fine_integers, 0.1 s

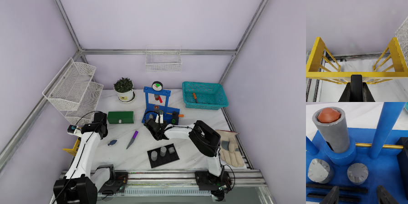R 360 1 59, 81 -12 -57, -15 -99 0, 55. L 174 453 178, 6 79 -61, 100 -8 0, 14. Camera -117 57 869, 63 -1 -77, -1 -100 0
36040,149,5866,27190,-2013,14205,5480,17353,45329,17827,-17462,-16182,-8621,1393

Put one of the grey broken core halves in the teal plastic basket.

36039,151,5864,27200,-1998,14218,5366,17024,45790,16911,-16994,-16147,-8727,0
